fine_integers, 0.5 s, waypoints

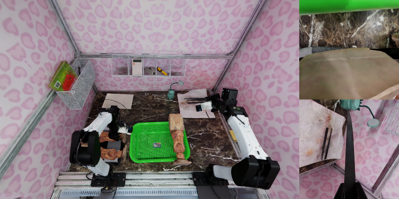R 396 -316 276, 81 11 -58, 52 31 79, 15. L 246 273 70, -11 -6 -99, -99 2 11, 52. Camera -119 52 889, 65 0 -76, -1 -100 -1
39636,-31570,27613,12974,19089,8027,1472,24641,27252,6950,21220,-21504,-454,5178

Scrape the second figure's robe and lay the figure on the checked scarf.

39636,-31571,27618,12984,19080,8033,0,23668,26034,5047,20449,-20589,-298,1301
